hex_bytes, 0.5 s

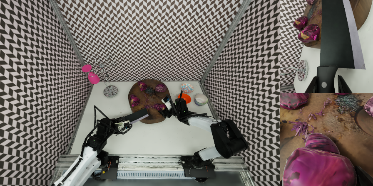R 165 779 463, -56 59 58, 72 1 69, 83. L -145 744 350, 42 49 76, 26 74 -62, 31. Camera 882, -2 78 62, 100 2 0

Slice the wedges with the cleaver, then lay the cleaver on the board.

80080080080080080034091076093496C7229D3FFF
